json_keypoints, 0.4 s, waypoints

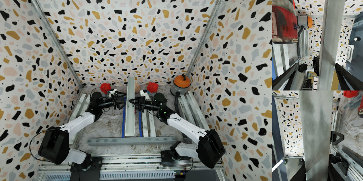R 265 -22 321, 31 95 -4, 4 -5 -100, 35. L 316 18 297, 23 -97 -3, 4 -2 100, 93. Camera -144 -22 891, 67 -5 -74, -9 -100 -1
{"right": {"points": [227.7, -135.8, 324.9, 264.2, -20.6, 347.9, 266.4, -23.4, 293.3]}, "left": {"points": [288.6, 135.1, 300.3, 317.9, 17.2, 353.5, 313.8, 19.3, 240.9]}}

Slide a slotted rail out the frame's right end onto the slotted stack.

{"right": {"points": [227.9, -134.6, 318.4, 264.4, -19.9, 319.7, 264.4, -21.4, 299.7]}, "left": {"points": [287.1, 143.1, 312.3, 313.1, 25.1, 367.3, 311.6, 26.5, 253.5]}}
